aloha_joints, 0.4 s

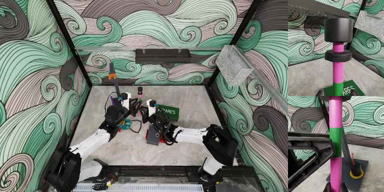R joints 53 97 48 49 10 17, 324 73 231, 73 68 -1, 65 -71 -27, 12. L joints -24 71 35 37 18 -15, 339 88 282, 73 -68 3, -66 -70 25, 33. Camera -123 49 879, 64 1 -77, 0 -100 0
[-0.427, 1.232, 0.611, 0.646, 0.309, -0.266, 0.36, 0.918, 1.701, 0.831, 0.847, 0.166, 0.291, 0.13]

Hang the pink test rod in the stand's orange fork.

[-0.441, 1.285, 0.639, 0.686, 0.289, -0.264, 0.37, 0.919, 1.703, 0.830, 0.841, 0.169, 0.293, 0.01]
